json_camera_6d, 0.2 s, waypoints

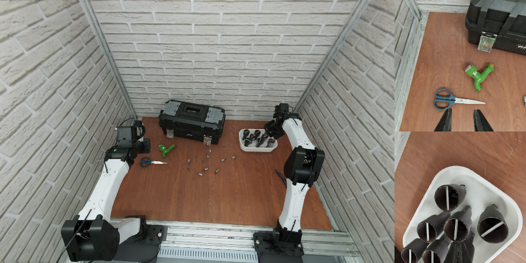R 432 15 952, 6 31 95, 50 82 -30, 4. L -263 58 785, -1 -10 99, 100 -1 1, 21. Camera 870, -1 -64 -77
{"right": {"position": [0.432, 0.015, 0.952], "rotation": [0.866, -0.489, 0.102, 0.496, 0.816, -0.296], "gripper": 0.004}, "left": {"position": [-0.263, 0.058, 0.785], "rotation": [-0.009, -0.995, -0.100, 1.000, -0.010, 0.007], "gripper": 0.021}}

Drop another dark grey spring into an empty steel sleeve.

{"right": {"position": [0.428, 0.018, 0.967], "rotation": [0.869, -0.486, 0.094, 0.493, 0.829, -0.266], "gripper": 0.000}, "left": {"position": [-0.263, 0.058, 0.785], "rotation": [-0.009, -0.995, -0.101, 1.000, -0.009, 0.007], "gripper": 0.021}}
